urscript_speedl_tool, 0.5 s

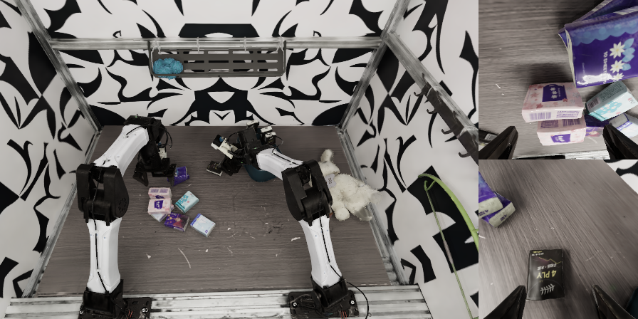R -46 820 621, -65 67 35, 42 -6 90, 62. L -271 794 500, 5 98 -20, 100 -5 0, 85. Camera 879, 2 79 61, 100 -2 0

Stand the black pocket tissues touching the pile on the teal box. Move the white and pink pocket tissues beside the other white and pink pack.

speedl(in_tool([0.004, 0.008, 0.015, 0.00, -0.01, 0.00]), a=5) # right
rq_move(73) # right
speedl(in_tool([0.006, 0.000, 0.015, 0.00, -0.01, -0.01]), a=5) # left
rq_move(5) # left
